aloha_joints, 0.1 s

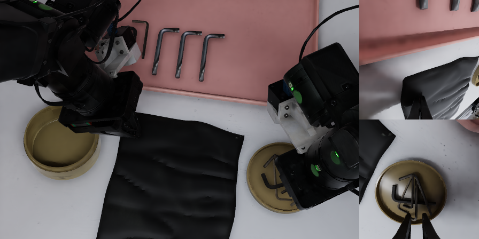R joints 28 87 49 -43 0 3, 239 -176 36, 12 9 -99, 42 -91 -3, 13. L joints -27 118 78 -41 29 -20, 320 45 19, -10 -49 -87, -15 -85 50, 0. Camera 3 1 701, 44 -3 -90, -1 -100 3
[-0.476, 2.057, 1.365, -0.709, 0.497, -0.350, 0.00, 0.482, 1.510, 0.850, -0.750, 0.007, 0.050, 0.14]

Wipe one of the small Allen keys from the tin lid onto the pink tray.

[-0.477, 2.071, 1.364, -0.696, 0.494, -0.351, 0.00, 0.484, 1.517, 0.837, -0.732, 0.005, 0.052, 0.15]
